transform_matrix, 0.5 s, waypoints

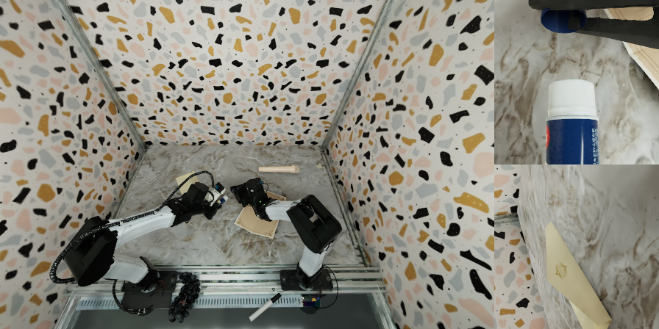R 364 -12 99, 62 64 -45, -32 -31 -89, 24. L 288 58 98, 48 -48 -73, -71 -70 -1, 24. Camera -126 -61 883, 64 -2 -77, -1 -100 1
right matrix: 0.714 -0.320 0.623 0.364 -0.700 -0.315 0.641 -0.012 -0.009 -0.894 -0.449 0.099; gripper: 0.024
left matrix: 0.512 -0.710 0.484 0.288 -0.521 -0.705 -0.481 0.058 0.682 -0.006 -0.731 0.098; gripper: 0.024

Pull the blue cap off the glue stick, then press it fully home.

right matrix: 0.706 -0.315 0.635 0.348 -0.709 -0.317 0.630 -0.001 0.002 -0.895 -0.447 0.100; gripper: 0.014
left matrix: 0.507 -0.714 0.483 0.289 -0.521 -0.701 -0.488 0.058 0.687 -0.004 -0.727 0.100; gripper: 0.014
